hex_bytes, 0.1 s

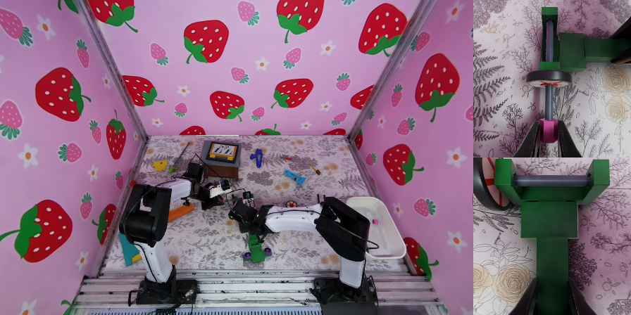R 44 869 379, -9 87 49, 98 0 19, 28. L -75 853 456, 63 77 11, 19 -1 -98, 18. Camera 885, -1 77 64, 100 1 0

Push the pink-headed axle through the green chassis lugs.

800800800800800800FFF8117FE810800800800D93
